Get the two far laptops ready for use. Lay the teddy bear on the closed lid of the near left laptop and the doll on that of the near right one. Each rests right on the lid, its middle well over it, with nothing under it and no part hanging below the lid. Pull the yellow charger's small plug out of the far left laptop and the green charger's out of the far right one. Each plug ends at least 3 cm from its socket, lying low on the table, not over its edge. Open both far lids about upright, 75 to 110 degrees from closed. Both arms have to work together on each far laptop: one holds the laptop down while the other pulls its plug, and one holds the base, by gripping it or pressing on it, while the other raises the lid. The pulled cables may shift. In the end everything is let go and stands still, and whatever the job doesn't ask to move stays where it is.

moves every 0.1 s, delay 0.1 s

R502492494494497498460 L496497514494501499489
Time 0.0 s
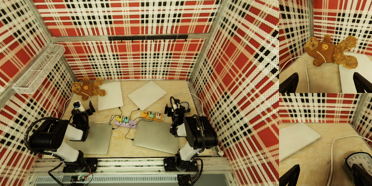C550 R562686381509527596600496492094 L395672376469503595595493531093

R505484487487494496460 L492495527489503499489
R505474483483491494460 L488490539485504498493
R506474482479489493479 L489495542481506497500
R502492476472487492488 L492509541475508497500
R501506469466486493500 L493516539472508496500
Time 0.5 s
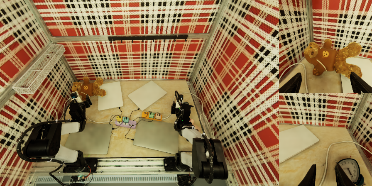C550 R565672378506534594599490498035 L390664388470511595595494531083

R501510463465486493500 L492518538472508496500
R501506460467486493500 L492522538472508496500
R501505457470486493500 L491526537472508496500
R501506455471485494500 L491527536473508497500
R502508454472485494500 L492526535474508497500
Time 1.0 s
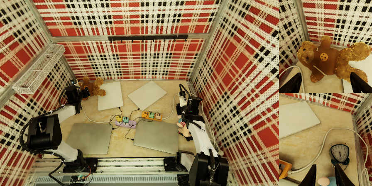C550 R569669369500563577597482514035 L385664406478536591597497525082

R502508454473485494500 L491526534474507497500
R501509455474485495500 L491527533475507497500
R501511455474485495500 L490529532475507497500
R499509466480488497500 L494526517480505497500
R498507468482489497500 L494526513485504498500
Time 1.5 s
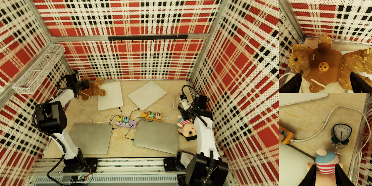C550 R573671355498583555593481532035 L381668423485557581598500519082

R500504471484490497500 L495524511490503498500
R503502472485492497500 L493519519494502499500
R503501479489494498500 L493514515497501499500
R502501481490494498500 L494511513
R501500483490495498500 L494508512
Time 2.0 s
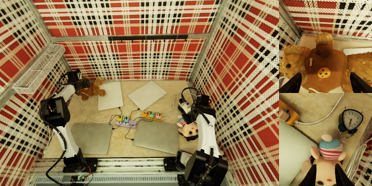C550 R574673347496591541588484544035 L379675429487565575599500517082

R502499484491495498500 L494505515
R502498485492496498500 L493507513
R502499485493497498500 L494508511
R502499487493497499500 L494508510
R502498487493497499500 L494508510
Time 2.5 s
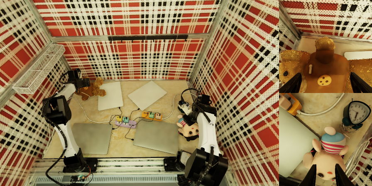C550 R575673343497594533586485549035 L378676433488565575599500517082

R502498488494497499500 L494507510
R501498490495498499500 L495507508
R500498492496498500500 L496506505
R500497494 L496506503
R499497495 L497505502
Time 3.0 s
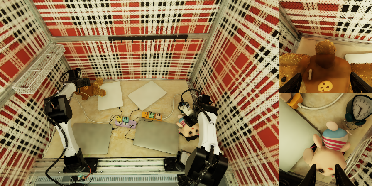C550 R575674341498596528584486552035 L378676435488565575599500517082

R499496495 L497505503
R499497495 L497505503
R499497496 L497505502
R499499497 L498504501
hold
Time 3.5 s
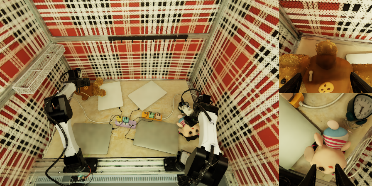C550 R575673340497596527584488553035 L377678436488566574599500516082

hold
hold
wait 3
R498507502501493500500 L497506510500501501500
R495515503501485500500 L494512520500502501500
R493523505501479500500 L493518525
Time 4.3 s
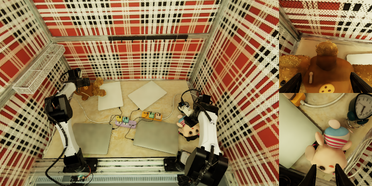C550 R575673339497596526582487555035 L376678438488565575599500515082

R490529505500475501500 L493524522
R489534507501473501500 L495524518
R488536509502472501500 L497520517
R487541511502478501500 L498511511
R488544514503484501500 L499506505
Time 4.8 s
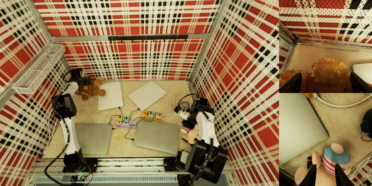C550 R573684340490597522564489576035 L374686448489565575599500514082

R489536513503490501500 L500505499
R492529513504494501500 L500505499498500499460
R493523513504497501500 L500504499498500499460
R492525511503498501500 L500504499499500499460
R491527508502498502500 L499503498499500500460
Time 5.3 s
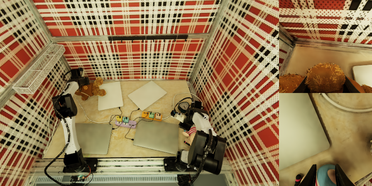C550 R571696344488597522556488582035 L374686449490565575599500513044

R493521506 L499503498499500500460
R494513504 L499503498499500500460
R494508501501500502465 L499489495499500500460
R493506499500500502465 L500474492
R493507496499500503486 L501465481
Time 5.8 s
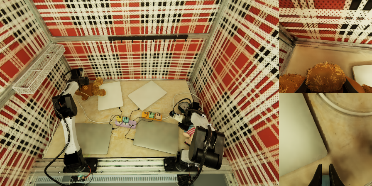C550 R571700346489596525555485582007 L374686448490566575599500513042

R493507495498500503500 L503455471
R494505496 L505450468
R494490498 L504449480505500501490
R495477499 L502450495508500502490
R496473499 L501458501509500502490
